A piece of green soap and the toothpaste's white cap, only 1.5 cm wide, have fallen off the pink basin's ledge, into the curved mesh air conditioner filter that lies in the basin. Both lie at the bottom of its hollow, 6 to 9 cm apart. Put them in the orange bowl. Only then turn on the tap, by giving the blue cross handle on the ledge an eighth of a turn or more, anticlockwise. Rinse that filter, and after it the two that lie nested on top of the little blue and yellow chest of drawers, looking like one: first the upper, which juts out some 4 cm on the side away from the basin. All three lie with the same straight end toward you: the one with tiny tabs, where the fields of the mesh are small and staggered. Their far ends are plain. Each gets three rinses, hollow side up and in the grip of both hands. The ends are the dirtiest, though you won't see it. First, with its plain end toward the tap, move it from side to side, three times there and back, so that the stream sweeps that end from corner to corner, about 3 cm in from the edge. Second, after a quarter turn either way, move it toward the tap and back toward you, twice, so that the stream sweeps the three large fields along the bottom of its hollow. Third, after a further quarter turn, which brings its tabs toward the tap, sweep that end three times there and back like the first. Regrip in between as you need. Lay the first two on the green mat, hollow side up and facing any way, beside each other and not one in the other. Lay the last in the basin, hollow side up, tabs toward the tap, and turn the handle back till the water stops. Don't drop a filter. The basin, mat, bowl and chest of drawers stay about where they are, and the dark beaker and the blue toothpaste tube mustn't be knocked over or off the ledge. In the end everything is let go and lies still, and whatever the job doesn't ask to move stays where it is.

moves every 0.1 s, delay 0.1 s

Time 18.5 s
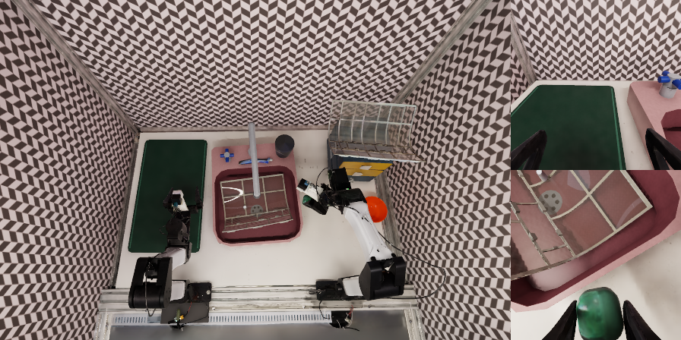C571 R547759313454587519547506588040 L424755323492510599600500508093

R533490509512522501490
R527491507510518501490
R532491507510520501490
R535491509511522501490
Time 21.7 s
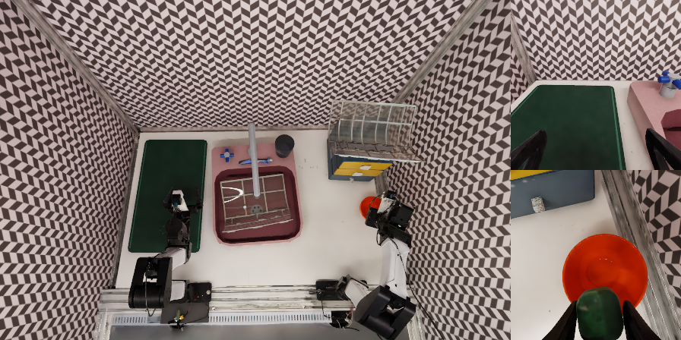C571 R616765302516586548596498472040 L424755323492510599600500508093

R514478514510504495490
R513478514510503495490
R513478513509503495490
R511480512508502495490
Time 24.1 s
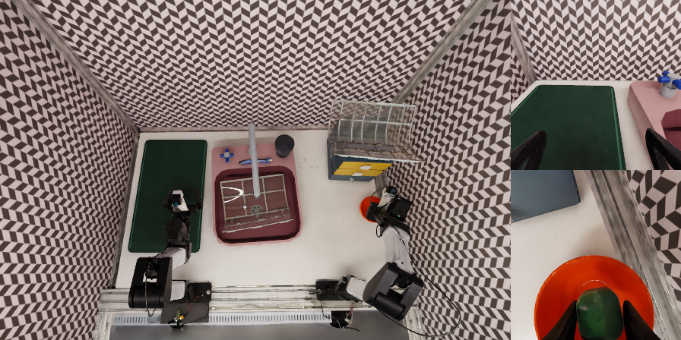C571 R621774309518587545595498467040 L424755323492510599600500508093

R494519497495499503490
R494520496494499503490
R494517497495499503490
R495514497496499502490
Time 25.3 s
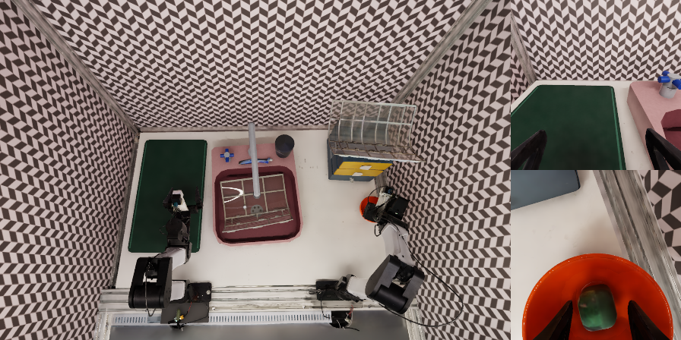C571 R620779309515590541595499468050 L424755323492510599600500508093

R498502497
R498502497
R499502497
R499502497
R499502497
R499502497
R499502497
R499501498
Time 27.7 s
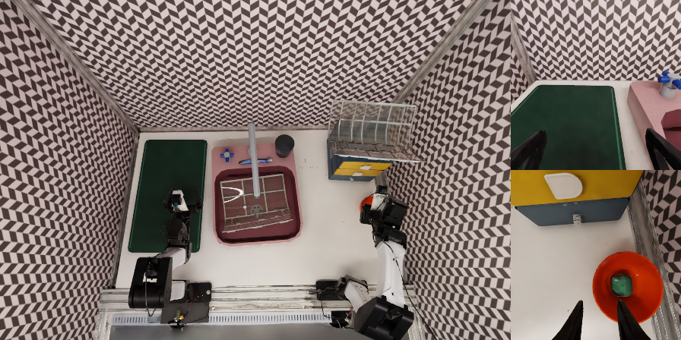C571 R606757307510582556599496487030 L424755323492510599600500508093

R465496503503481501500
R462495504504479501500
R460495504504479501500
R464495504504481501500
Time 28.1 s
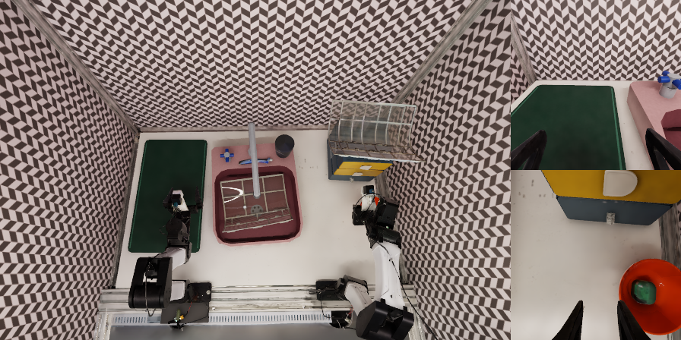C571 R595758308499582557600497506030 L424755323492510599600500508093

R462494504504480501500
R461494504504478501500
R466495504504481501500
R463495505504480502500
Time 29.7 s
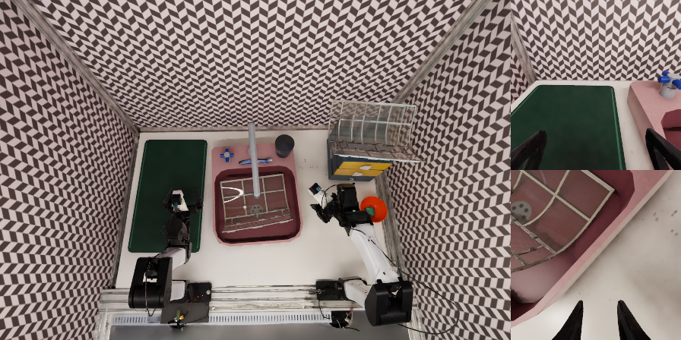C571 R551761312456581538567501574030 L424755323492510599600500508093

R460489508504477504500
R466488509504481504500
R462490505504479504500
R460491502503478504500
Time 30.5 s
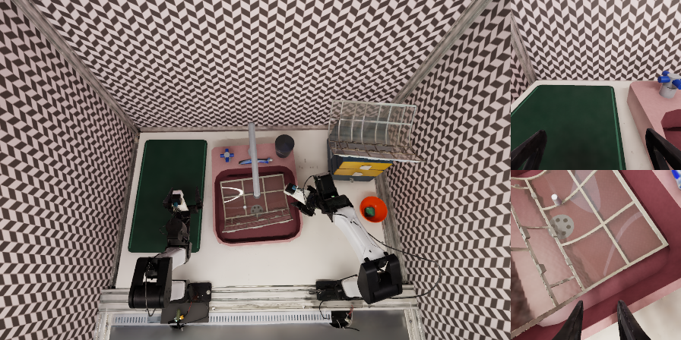C571 R530761314444580521536500593029 L424755323492510599600500508093

R458492498504480505500
R457492498503479505500
R461491500503481505500
R458493497503479505500
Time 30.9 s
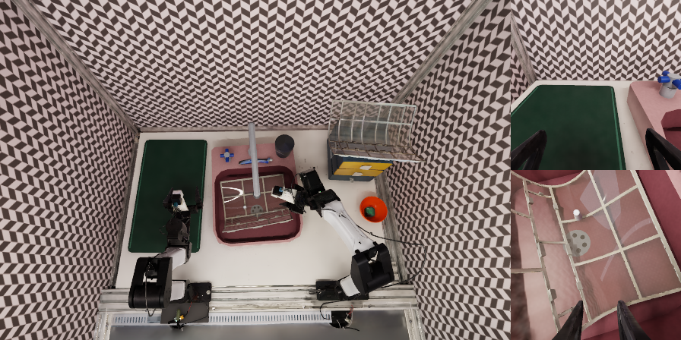C571 R518761313439579512517498599029 L424755323492510599600500508093

R458494495502479505500
R462494496502481505500
R460498495502481505500
R460501494501482505500
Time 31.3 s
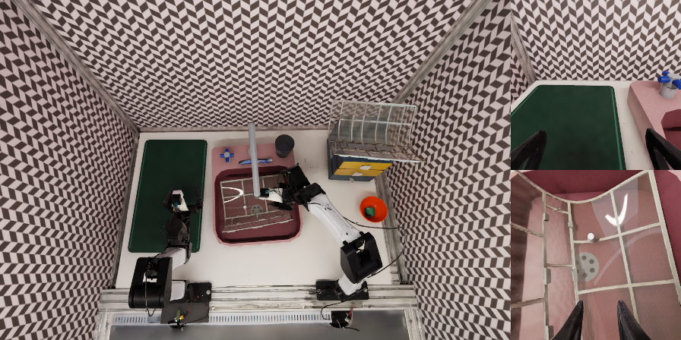C571 R506762312437578502498496600029 L424755323492510599600500508093

R464502495501485505500
R467507494500489504500
R473509494500493504500
R475509498500495504500
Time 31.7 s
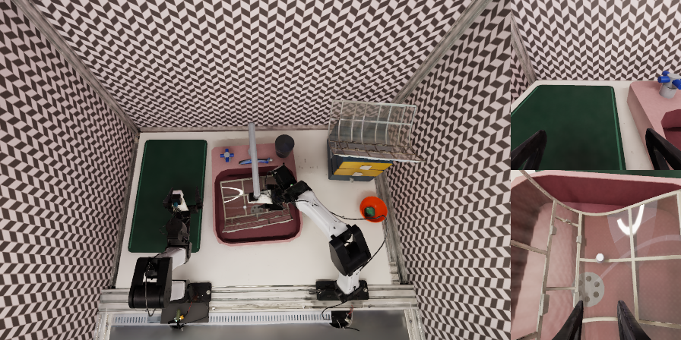C571 R496765310437577494485496599029 L424755323492510599600500508093

R477508501501497505500
R479505504501498505500
R482502505501499505500
R484502504501499504500
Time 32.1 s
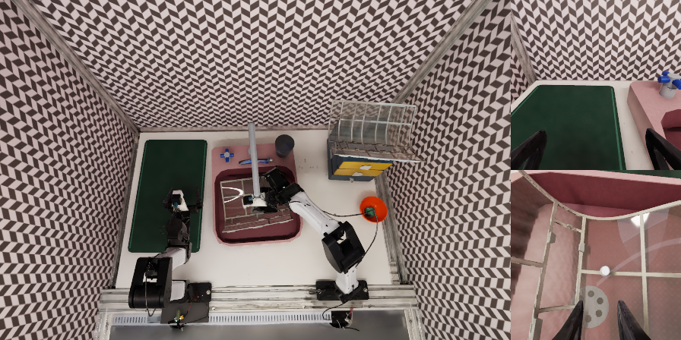C571 R491770309437577492482495598029 L424755323492510599600500508093

R485501504501499504500
R486501504501499504500
R486501504500500504500
R487502504500500504500
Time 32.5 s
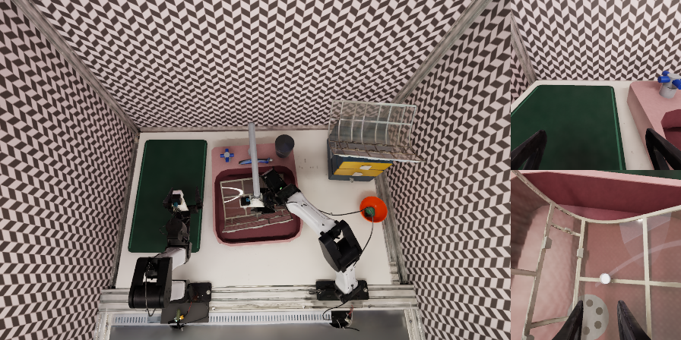C571 R489772308436577492481495598029 L424755323492510599600500508093

R488501504500500503500
R490499503500500503500
R492497504500500503500
R493496504500500503500
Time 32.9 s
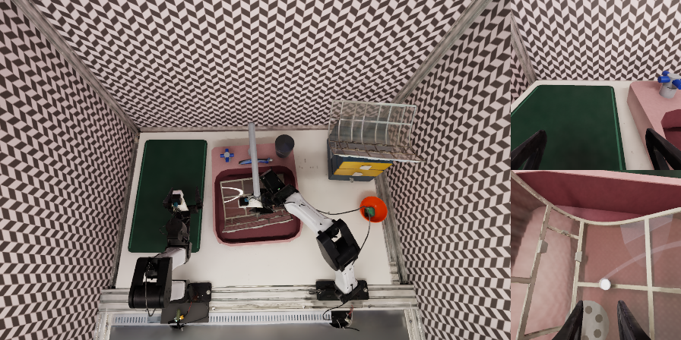C571 R487773308436577492481495598029 L424755323492510599600500508093

R493496504501500503500
R493496504
R494496503
R495497502
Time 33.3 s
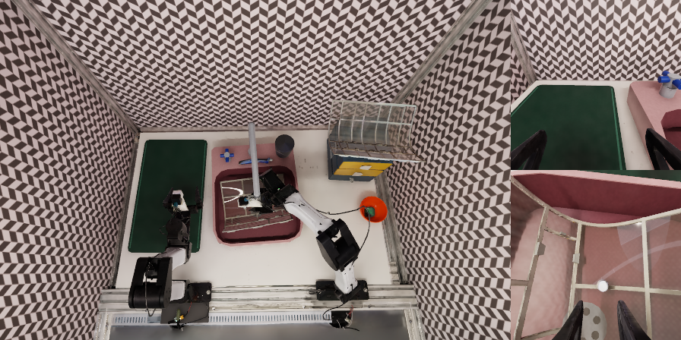C571 R487773309435576493482494598029 L424755323492510599600500508093

R497498500
R498499499
R499499499
hold
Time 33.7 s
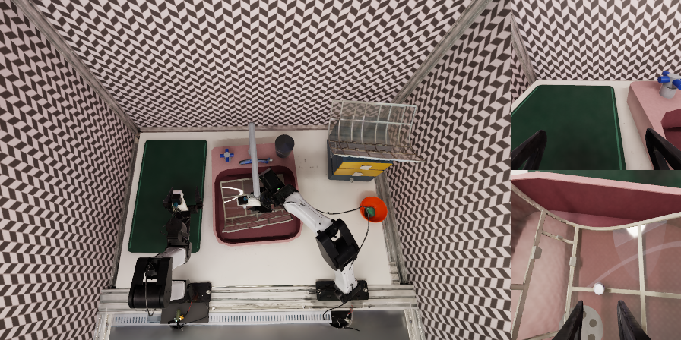C571 R486772310434575493482493598029 L424755323492510599600500508093

hold
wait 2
R497506499
R494511499
R493514499499500499500
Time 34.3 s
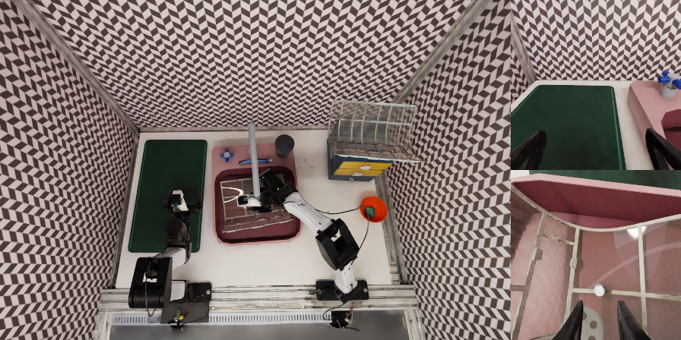C571 R485773309434575492482494598029 L424755323492510599600500508093

R493514499
R495511501
R495507502
R496504503
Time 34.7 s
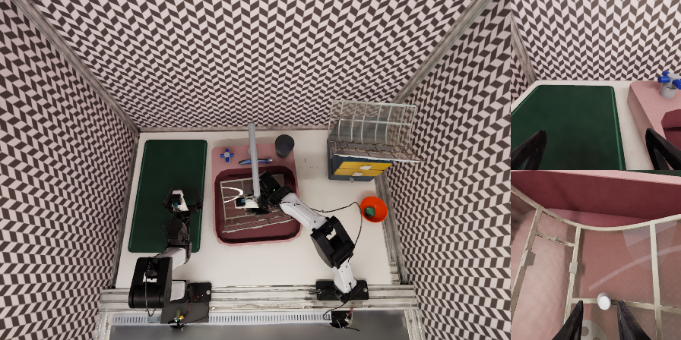C571 R483777308435575490481496598029 L424755323492510599600500508093

R496504503
R495506502
R496506502
R497504502
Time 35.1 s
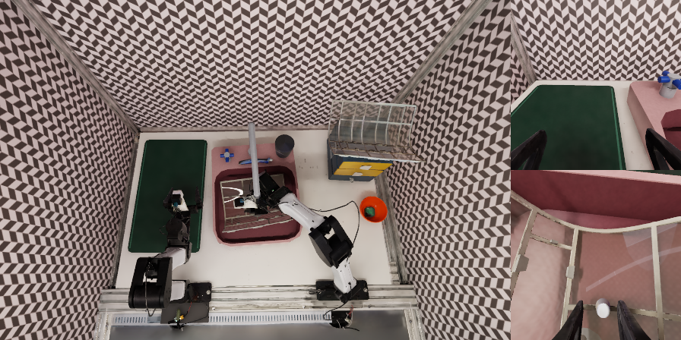C571 R482779308434575490481496598029 L424755323492510599600500508093

R499502503
R500501503
R500501503
R501501502
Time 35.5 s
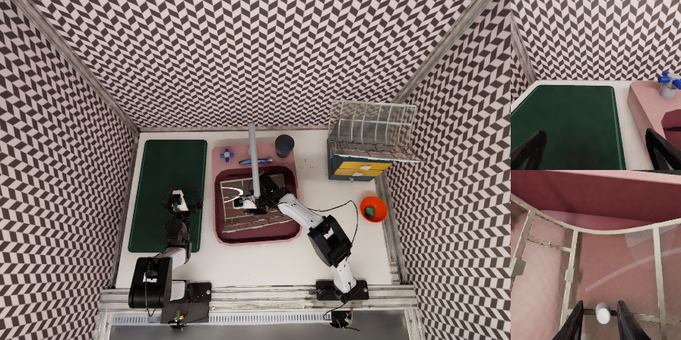C571 R481779308434575491481496598029 L424755323492510599600500508093

R501501502
R501502502
R501501501
hold
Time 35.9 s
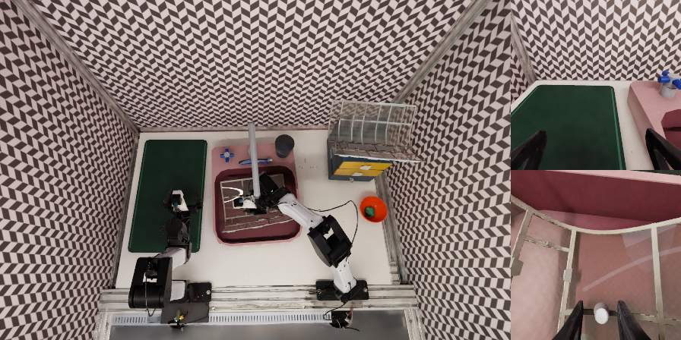C571 R481779309434575491481495598029 L424755323492510599600500508093

hold
hold
hold
hold
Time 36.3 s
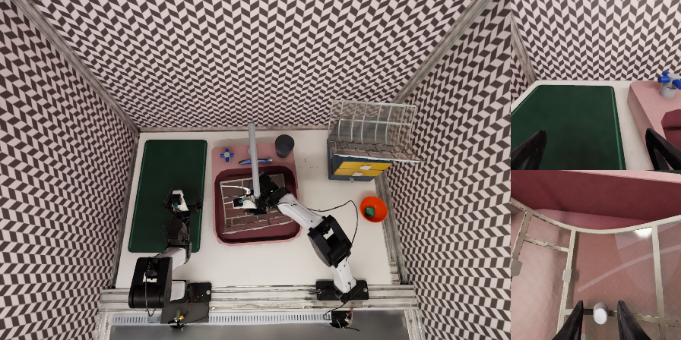C571 R481779309435575492482495598029 L424755323492510599600500508093

hold
R501500500500501500477
R501500500500501500477
R501500500500501500490
R501501498499500500494
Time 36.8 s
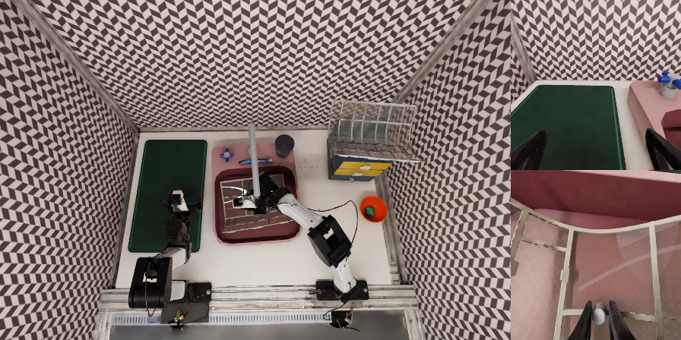C571 R481779309435575493482494598013 L424755323492510599600500508093

R501501498499500500494
R501501498499500500494
R502492498 L505499507498501500489
R503484499 L509498514497503500489
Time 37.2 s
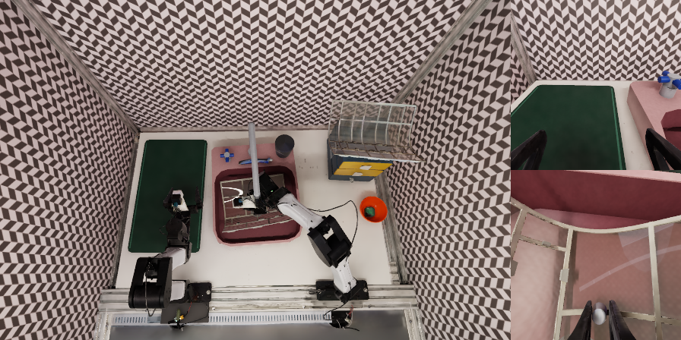C571 R481780309435575493482494598013 L424755323492510599600500508091

R511473503499504499490 L518496526494505501494
R518462508499507500490 L523496533492507501500
R522452511500509500490 L526500534489508501500
R529451517501512501490 L527508527486509502500
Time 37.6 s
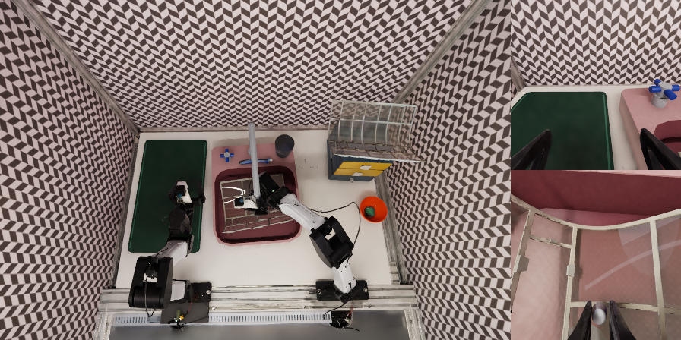C571 R484777309436576492485497599013 L430751331497512599600500503083

R534456518500514500490 L529516521484511503500
R538463518498515499490 L532520518483513503500
R531474511498512499490 L526519513486511503500
R532477509497513498490 L527517512487511503500
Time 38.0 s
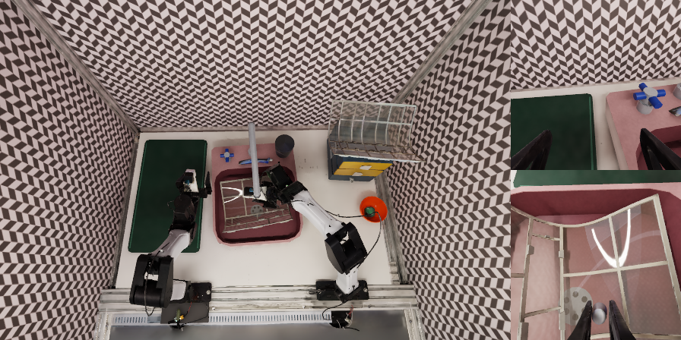C571 R493765316435576502499496600013 L438750339506521598600501493083

R533476508497513498490 L530515513487512503500
R537471511497515499490 L535513516486514503500
R531473509498512499490 L529510513489512502500
R534474509499514499490 L529513515488512502500
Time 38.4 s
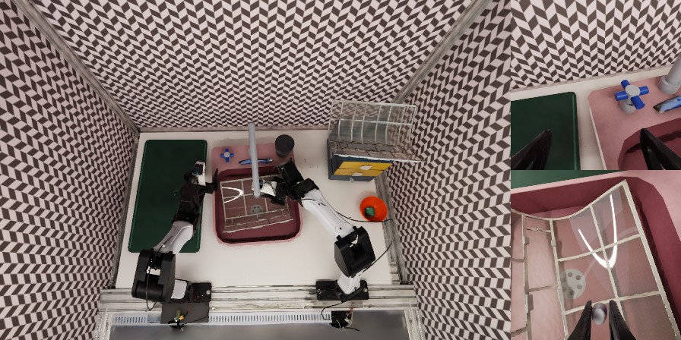C571 R502759320436577508512499599013 L447752344516530594598502483083

R536476508498515499490 L531517519487512502500
R539475508499516499490 L535516525487513502500
R544480504500519500490 L531514520489511502500
R547488499501521500490 L524513514490510502500
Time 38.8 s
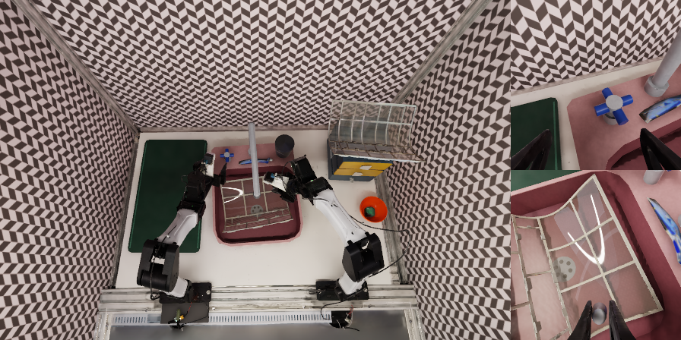C571 R513754324439577517527501596013 L456753352525539589596501472083

R539493496502518500490 L517513508492507502500
R537494499504518501490 L511511504494505502500
R538494502507519501490 L507509500495504501500
R536495502507518501490 L506507499497503501500
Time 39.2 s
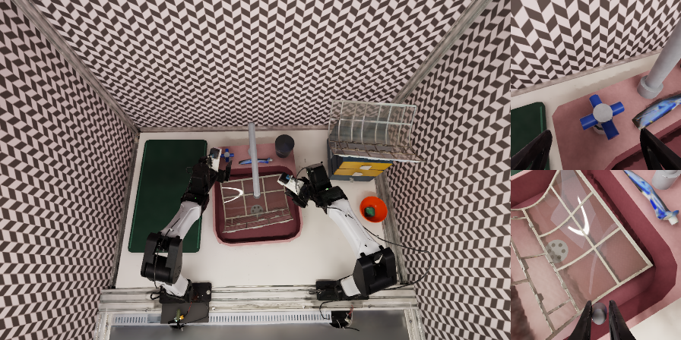C571 R527755320444579526545503589013 L460755354529544585595501468083

R537494502508519501490 L505504500498503500500
R538493504509520502490 L504503501
R536494503508518501490 L504503501
R538494504508519501490 L503502502
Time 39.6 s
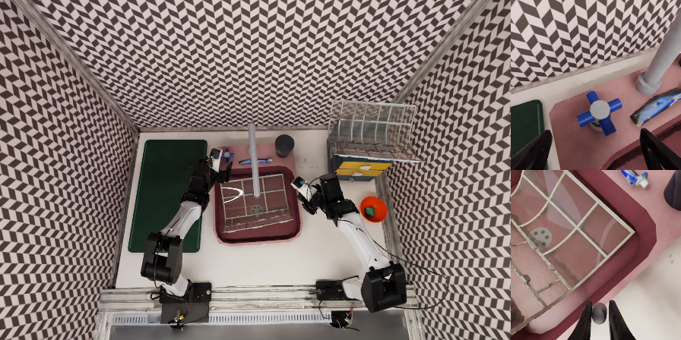C571 R539758318450578538561501579013 L460756354530546584594501466083

R539494504509520501490 L502502501
R536495502508518501490
R539495502508519501490
R540494503508520501490
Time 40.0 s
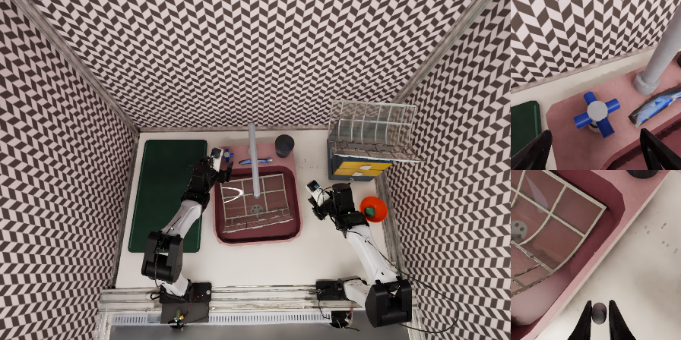C571 R551760315458577549575498566013 L461757354531546583594500465083

R537495503508518500490
R539495501508519500490
R541495501508519500490
R538496501507518500490
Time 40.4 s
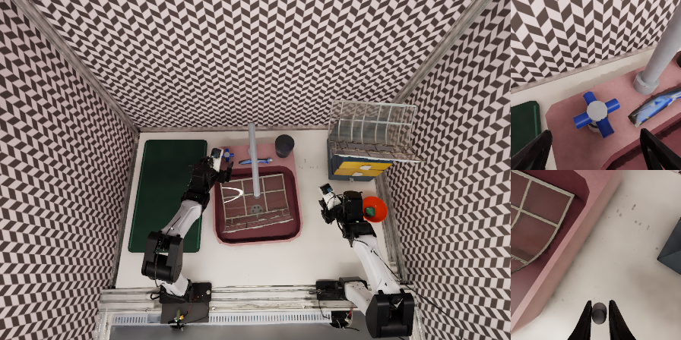C571 R563762313468575558586497551013 L461757354531546583594500465083

R540495502507519499490
R542494502508519499490
R538494502507518499490
R542490504507519499490
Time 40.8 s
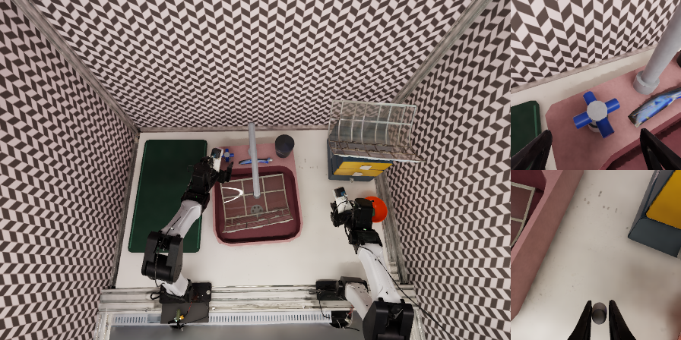C571 R576764311480574565594496533013 L461757354531546583594500465083

R543487506507519499490
R540487506506517499490
R543487505506519499490
R543487505505519499490
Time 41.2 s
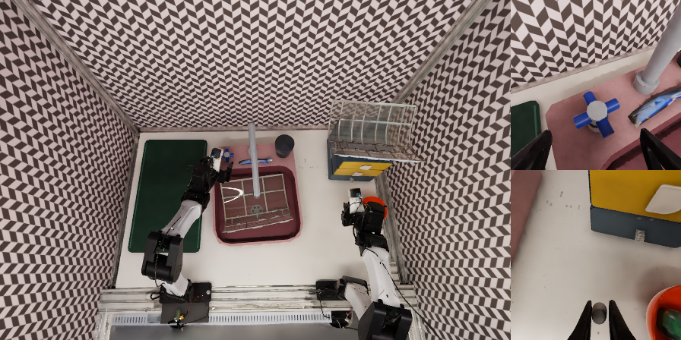C571 R588763311493572569599496514013 L461757354531546583594500465083

R541486505505518499490
R544485506505519499490
R545484507505519498490
R543483509505518498490
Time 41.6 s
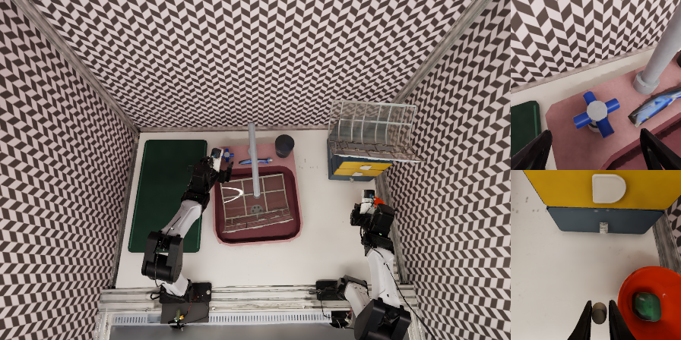C571 R600763310505573569600497496013 L461757354531546583594500465083

R540480510506516497490
R536479511507514497490
R533480510506513497490
R529481509506511497490
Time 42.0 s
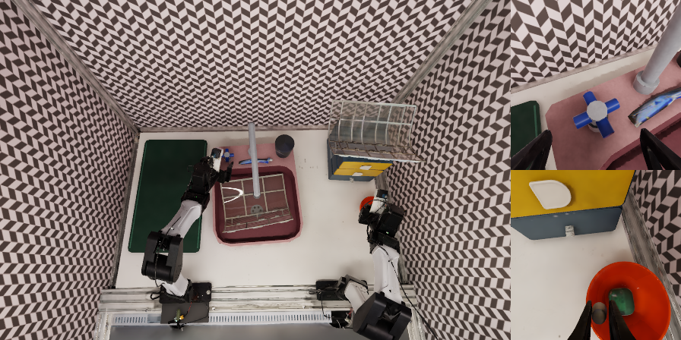C571 R610762310516572567598497480013 L461757354531546583594500465083

R525481509506509497490
R522482509506508497490
R520482509505507497490
R519482509505506496490
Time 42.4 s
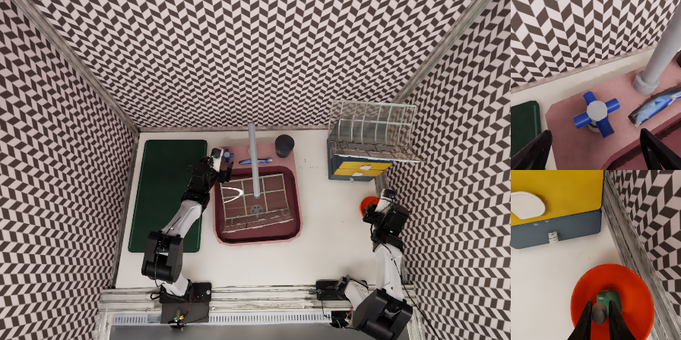C571 R615762310520572566596498472013 L461757354531546583594500465083

R519482509505506496490
R519483508505506496490
R518483508505506496490
R515483508505505496490
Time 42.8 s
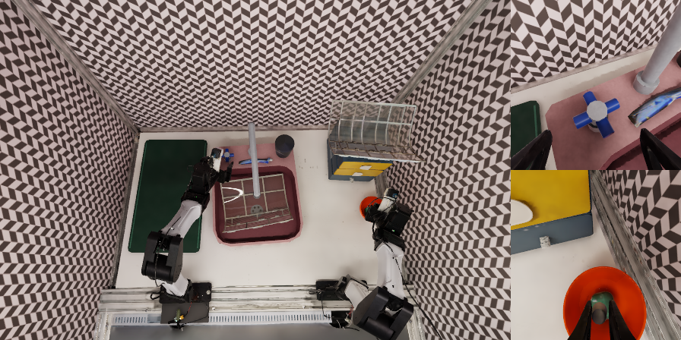C571 R618762310523572565595498468013 L461757354531546583594500465083

R513483508505503496490
R511483508505502496490
R511483509505502496490
R510483509505502496490
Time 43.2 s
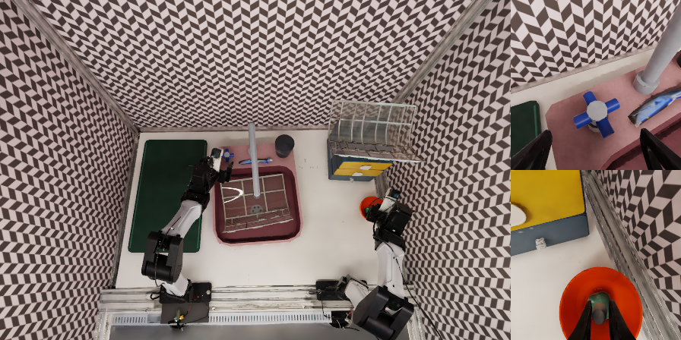C571 R619762310524572565594498467013 L461757354531546583594500465083

R510483509505502496490
R509485507505502497490
R506491504503501498490
R503497501
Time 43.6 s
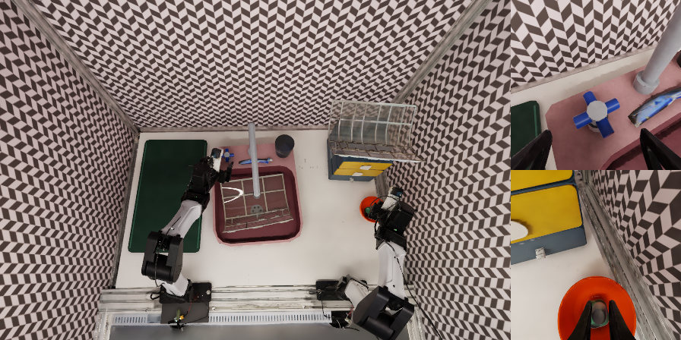C571 R621758312527569567594497465013 L461757354531546583594500465083

hold
hold
hold
R500513508498497500490
R501525516496494501490
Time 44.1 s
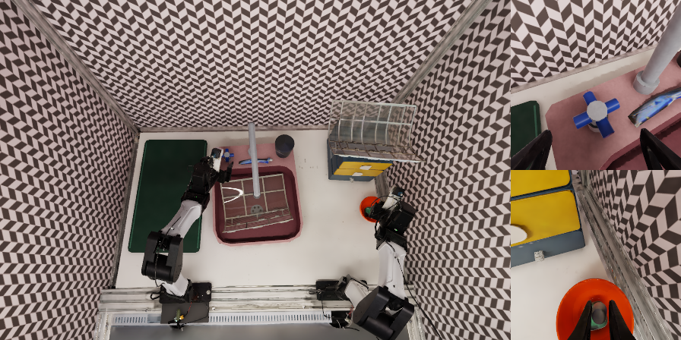C571 R622758312528568568594497465013 L461757354531546583594500465083

R501525515496494501490
R498529511495494502490
R496529508494494503490
R495531507494495503490
